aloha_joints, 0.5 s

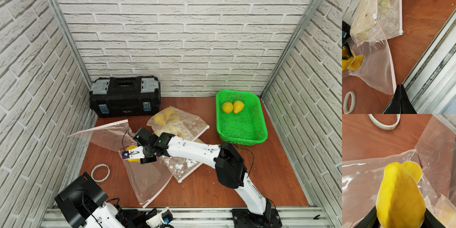R joints 63 130 112 -39 1 -45, 260 205 97, 25 47 -85, 90 21 38, 53. L joints -130 83 35 -66 -48 -79, 17 134 72, 74 -27 -62, -64 -55 -53, 0. Camera -127 67 883, 63 -1 -78, -1 -100 0
[-2.274, 1.448, 0.610, -1.153, -0.832, -1.379, 0.00, 1.105, 2.277, 1.954, -0.684, 0.012, -0.790, 0.58]

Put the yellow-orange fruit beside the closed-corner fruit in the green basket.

[-2.274, 1.448, 0.610, -1.153, -0.832, -1.379, 0.00, 1.108, 2.240, 1.988, -0.765, 0.020, -0.791, 0.53]
